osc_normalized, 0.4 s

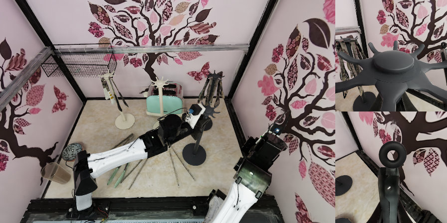R 174 -465 329, 64 -59 -48, -68 -74 0, 18. L 268 -252 376, 50 -87 -3, -87 -50 0, 19. Camera -108 -95 883, 64 0 -77, -2 -100 -2

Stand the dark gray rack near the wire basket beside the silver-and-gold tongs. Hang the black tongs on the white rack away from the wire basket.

[0.000, 0.000, 0.000, 0.000, 0.000, 0.000, 1.00, 0.003, 0.005, -0.089, 0.003, 0.011, 0.001, 1.00]
